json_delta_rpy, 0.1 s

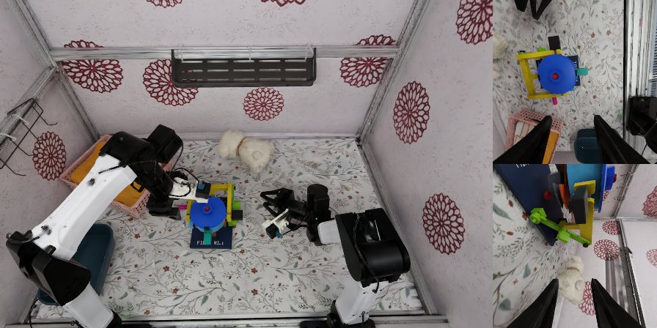R 368 -125 123, 50 83 -24, 13 20 97, 44. L 266 117 260, 6 -24 -97, -99 13 -9, 59. Camera -136 -55 900, 65 -1 -76, -2 -100 0

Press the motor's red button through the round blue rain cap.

{"done": true}
